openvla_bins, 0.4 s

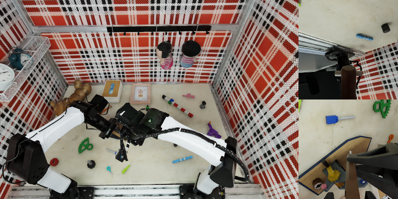R -95 161 688, -42 38 83, -82 -56 -16, 32. L -133 180 756, 73 60 34, 48 -80 37, 12. Camera 879, -1 -64 -77

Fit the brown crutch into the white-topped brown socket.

122 133 139 128 128 128 84 128 128 128 128 128 128 0
